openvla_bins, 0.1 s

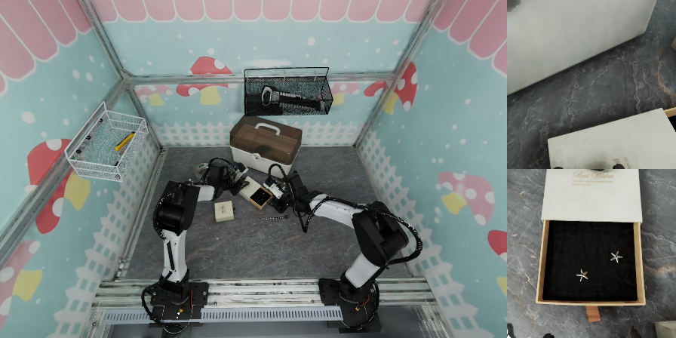R 83 137 932, -52 13 85, 64 -60 48, 38. L -41 60 1022, 73 -7 68, 55 66 -51, 26. Camera 887, 1 -62 -78

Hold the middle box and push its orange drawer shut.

129 134 135 127 129 128 93 128 128 128 128 128 128 75
